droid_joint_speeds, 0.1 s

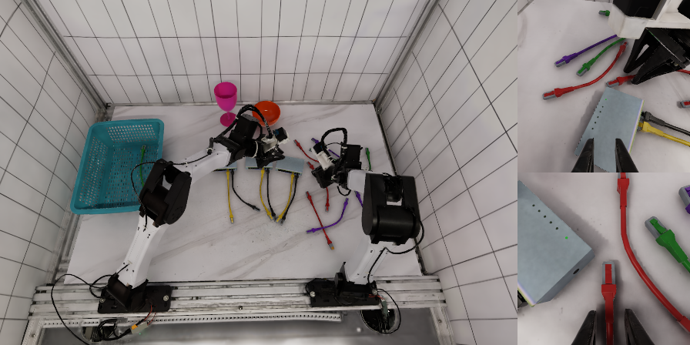R joints -6 107 50 1 -24 -29, 412 -278 15, 54 35 -77, 52 -86 -2, 23. L joints -36 141 111 -12 36 28, 445 -141 77, 13 -83 -55, -99 -16 1, 16. Camera -81 -39 915, 48 -2 -88, -3 -100 1

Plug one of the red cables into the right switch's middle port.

[0.00, 0.00, 0.00, 0.00, 0.00, 0.00, 0.74, 0.00, 0.00, 0.00, 0.00, 0.00, 0.00, 0.82]
